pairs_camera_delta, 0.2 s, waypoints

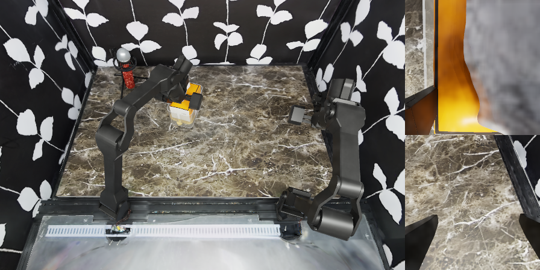R 383 -45 775, 15 1 99, 96 25 -15, 86. L -87 -132 928, 11 21 97, 95 26 -16, 71. Camera 859, -1 -49 -87

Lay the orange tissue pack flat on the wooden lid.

R: rotation rx=+0.1 ry=+0.1 rz=+0.0 | L: position x=+0 y=+2 z=+3 rotation rx=+0.1 ry=+0.0 rz=+0.1 grip=-41
